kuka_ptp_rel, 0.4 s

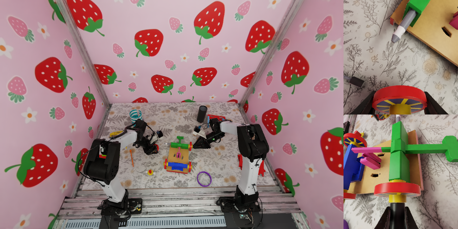R joints 10 118 74 -50 -54 -63, 317 -110 51, -18 80 -57, 88 -12 -45, 19. L joints -13 99 58 -37 28 47, 306 155 47, 9 -50 -86, -90 -41 15, 59. Camera -132 66 863, 67 -2 -74, -2 -100 1

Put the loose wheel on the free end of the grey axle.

R: GRIP(0.0)
L: PTP_REL {A1 2.64, A2 2.10, A3 -1.14, A4 4.26, A5 7.91, A6 7.65}
L: GRIP(18.1)
